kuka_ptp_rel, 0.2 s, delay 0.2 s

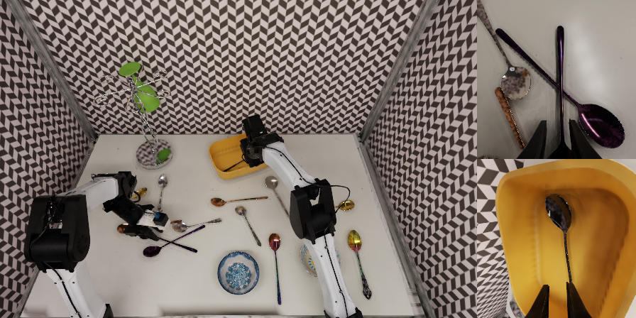R joints 22 143 131 -43 2 87, 581 -79 80, 55 17 -82, -74 -35 -57, 19. L joints 0 112 70 -62 31 112, 289 222 29, -21 -52 -83, -95 30 5, 24. Camera -88 -41 889, 62 0 -78, 0 -100 0

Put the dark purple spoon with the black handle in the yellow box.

R: PTP_REL {A1 -2.03, A2 -5.73, A3 -7.99, A4 1.34, A5 -0.87, A6 -3.52}
R: GRIP(24.9)
L: PTP_REL {A1 0.00, A2 0.21, A3 0.14, A4 -0.12, A5 0.09, A6 0.28}
L: GRIP(19.6)
